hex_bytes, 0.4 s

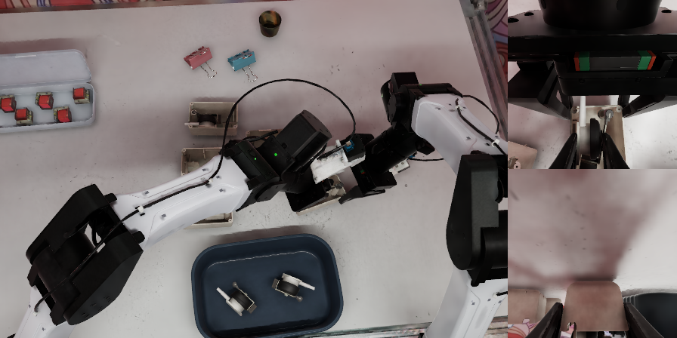R 172 841 315, -55 81 -20, 34 0 -94, 56. L 138 816 310, 57 79 21, 33 1 -94, 21. Camera 878, 2 93 38, 100 -2 0

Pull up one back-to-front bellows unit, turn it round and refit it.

8008008008008008007AC7B67ED83B800800800E35
